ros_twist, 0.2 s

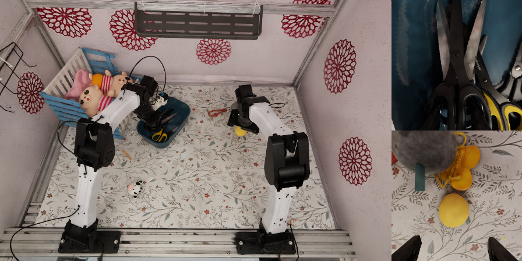R 444 -259 87, 30 -11 -95, -34 -94 0, 79. L 481 132 55, 15 -12 -98, -60 -80 0, 33. Camera -107 -39 918, 53 -2 -85, 0 -100 2

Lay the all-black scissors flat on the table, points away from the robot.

right_twist: {linear: {x: 0.000, y: 0.000, z: 0.000}, angular: {x: 0.00, y: 0.00, z: 0.00}}
right_gripper: {position: 0.079}
left_twist: {linear: {x: -0.002, y: 0.001, z: 0.001}, angular: {x: 0.00, y: 0.00, z: 0.00}}
left_gripper: {position: 0.033}
